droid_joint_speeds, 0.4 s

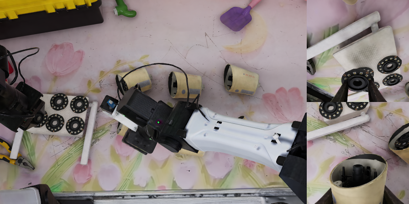R joints 62 109 71 -22 0 -4, 205 105 67, 21 45 -87, 91 -40 1, 63. L joints 15 83 53 -61 5 -44, 224 350 80, -1 -11 -99, 86 -50 5, 32. Camera -5 2 861, 33 8 -94, 3 -100 -7

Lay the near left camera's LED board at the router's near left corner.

[0.00, 0.06, -0.02, 0.05, 0.00, 0.02, 0.77, 0.02, 0.03, -0.11, 0.17, -0.06, 0.00, 1.00]
